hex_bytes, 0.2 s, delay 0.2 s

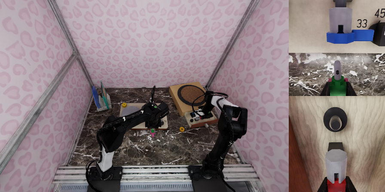R 448 844 489, 3 100 3, -21 -2 98, 22. L 49 777 378, 1 99 12, 100 -1 0, 22. Camera 888, -1 76 65, 100 1 0

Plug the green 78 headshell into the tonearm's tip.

7D98047F78007E2815CBC8408038157EE830805CC6
